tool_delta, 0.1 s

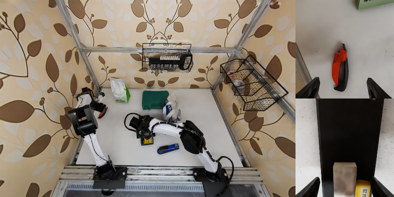R -20 845 363, -2 97 24, 99 -1 13, 80. L -384 815 567, 14 94 31, 93 -3 -35, 77. Camera 888, 0 77 64, 100 1 0

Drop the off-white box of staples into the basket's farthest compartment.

R500499498500500500460 L500500500500500500499
